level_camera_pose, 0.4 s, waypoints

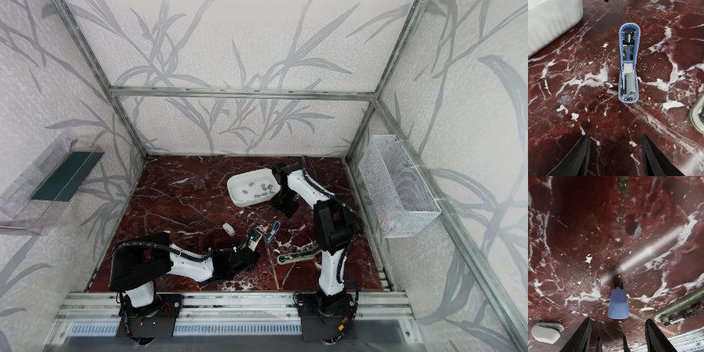R 94 808 448, -8 99 -12, 78 -1 -63, 47. L -15 861 330, 45 58 67, 81 4 -58, 48. Camera 901, 2 78 63, 100 -3 0
R524702362492599488578499437047 L496715333545558567581504442048

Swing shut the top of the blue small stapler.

R523702361492599488578499437048 L501716334552551568579501439048
